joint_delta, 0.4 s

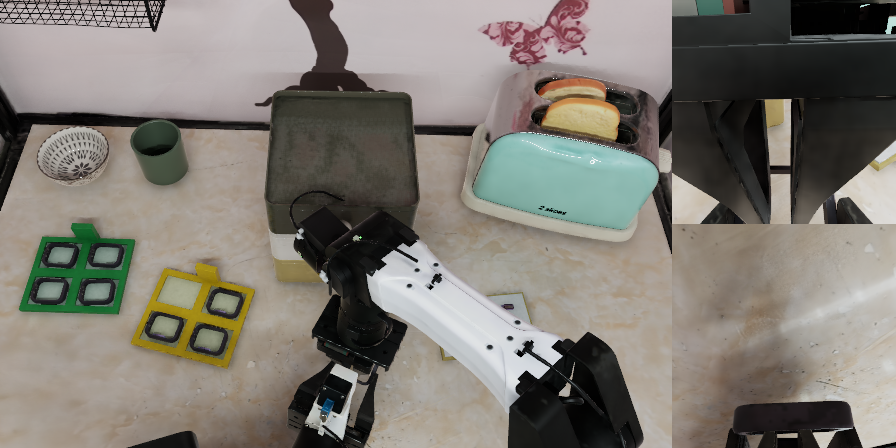R joints 40 122 104 -78 -8 65, 281 -34 92, -16 6 -99, -42 -91 2, 13. L joints -66 117 32 75 -42 -6, 270 -33 84, 90 -41 -12, -41 -91 -1, 49. Camera 5 0 867, 54 -1 -84, 1 -100 2

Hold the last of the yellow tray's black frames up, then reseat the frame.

R500489483508500500487 L500500500500500500485
